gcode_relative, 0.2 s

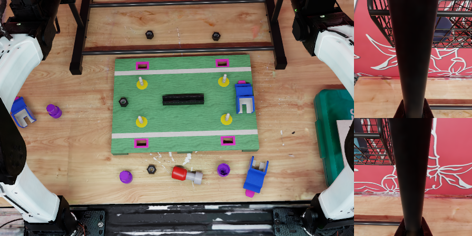R 571 -249 234, 95 1 -33, 1 -100 1, 15. L 575 300 233, 95 0 -32, 0 -100 0, 14. Camera -7 3 846, 32 3 -95, -1 -100 -3

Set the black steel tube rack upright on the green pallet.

T1 G91 G1 X0.1 Y0.3 Z0.7 A0.2 B2.5 C0.0 S0.0
T2 G91 G1 X0.1 Y0.3 Z0.5 A0.0 B2.5 C0.1 S0.0
